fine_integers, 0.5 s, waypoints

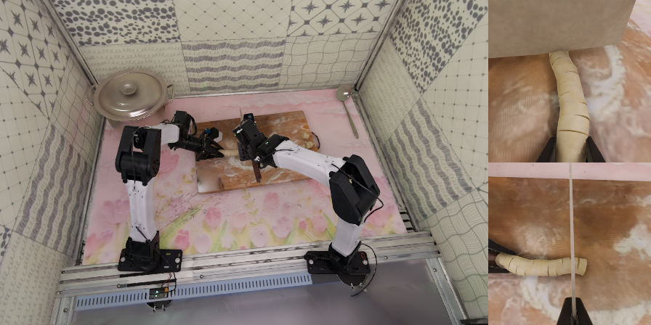R 367 -14 125, 64 12 -76, 21 -98 2, 3. L 398 98 35, 0 -88 -47, -100 0 1, 24. Camera -185 20 944, 51 -1 -86, 1 -100 2
36678,-1445,12534,-28869,-3189,-10609,309,39805,9750,3508,15626,-15601,9285,2355

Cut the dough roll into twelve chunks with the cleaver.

36586,-1663,13888,-28813,-3370,-10373,0,39784,9757,3489,15630,-15600,9284,2236
